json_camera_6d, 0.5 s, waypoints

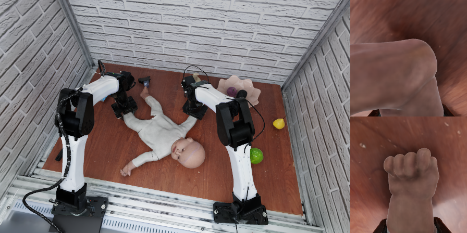R 99 -6 990, 7 41 91, 85 45 -26, 41. L -236 -4 978, 2 58 81, 84 -44 30, 50. Camera 846, 2 -56 -83
{"right": {"position": [0.099, -0.006, 0.990], "rotation": [0.515, -0.796, 0.316, 0.854, 0.448, -0.264], "gripper": 0.041}, "left": {"position": [-0.236, -0.004, 0.978], "rotation": [-0.535, -0.680, 0.502, 0.845, -0.445, 0.297], "gripper": 0.050}}

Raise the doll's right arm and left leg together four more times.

{"right": {"position": [0.084, 0.007, 0.984], "rotation": [0.496, -0.777, 0.387, 0.868, 0.433, -0.242], "gripper": 0.035}, "left": {"position": [-0.246, -0.008, 0.985], "rotation": [-0.513, -0.705, 0.489, 0.858, -0.435, 0.274], "gripper": 0.044}}
